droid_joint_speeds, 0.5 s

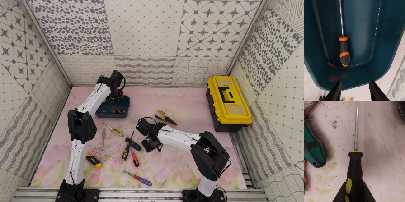R joints 49 101 68 -45 5 15, 244 -48 49, 18 8 -98, 54 -84 3, 24. L joints -17 137 136 -73 -3 -106, 505 157 108, 26 -4 -96, 97 -1 26, 46. Camera -119 -42 902, 63 -1 -78, 0 -100 1

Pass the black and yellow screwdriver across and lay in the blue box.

[0.00, 0.00, 0.01, -0.01, -0.01, -0.01, 0.89, 0.00, 0.00, 0.00, 0.00, 0.00, 0.00, 0.51]
